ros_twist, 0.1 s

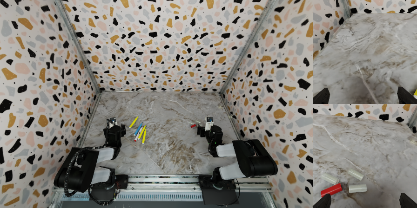R 342 -301 81, 91 -6 -40, -2 -99 10, 87. L 320 328 95, 86 33 -39, 31 -95 -11, 88. Camera -133 53 875, 64 -1 -77, 0 -100 1

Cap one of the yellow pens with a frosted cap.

right_twist: {linear: {x: 0.023, y: 0.056, z: -0.015}, angular: {x: -0.16, y: 0.76, z: 0.74}}
right_gripper: {position: 0.055}
left_twist: {linear: {x: -0.058, y: -0.243, z: -0.002}, angular: {x: -0.38, y: 0.76, z: -0.37}}
left_gripper: {position: 0.056}
